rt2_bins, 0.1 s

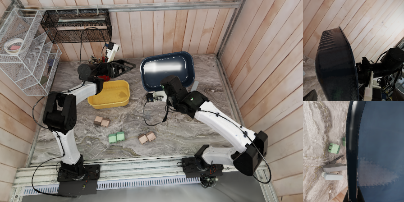R 299 -158 252, 78 6 -62, 61 10 79, 5. L 369 14 337, -14 -98 15, -75 20 63, 93. Camera -188 -47 948, 52 -3 -85, -7 -100 -1

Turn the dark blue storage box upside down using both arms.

0 128 128 127 128 128 128 255 128 127 126 128 128 128 0
